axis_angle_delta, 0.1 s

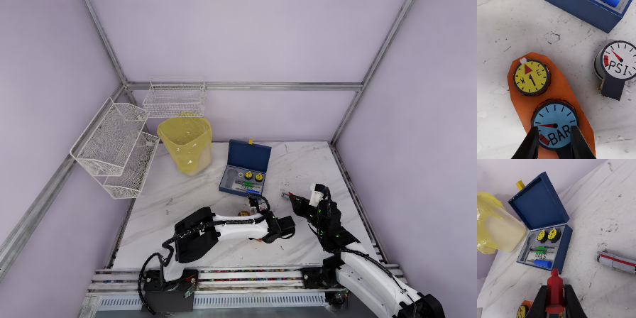R 274 -190 152, 84 40 -35, 9 -76 -64, 14. L 193 -25 66, 50 14 -85, 24 -97 -2, 25. Camera -128 64 901, 64 -2 -77, -2 -100 2

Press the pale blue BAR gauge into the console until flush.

right position: 0.0 0.0 0.0; rotation: -0.62 0.78 0.06 0.1; gripper: 0.0
left position: 0.0 0.1 -1.3; rotation: 0.94 0.28 -0.21 0.3; gripper: 2.4
